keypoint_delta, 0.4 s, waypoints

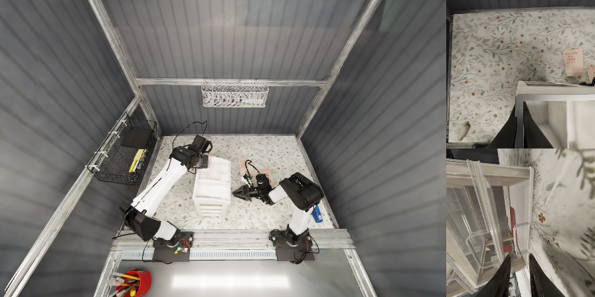R 71 854 333, -95 32 2, 32 95 -2, 25. L -125 646 423, -1 87 49, 100 2 -3, 9. Camera 894, 0 78 63, 100 0 0

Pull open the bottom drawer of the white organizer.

R490505499499497503503505502 L503501500493499499510500499
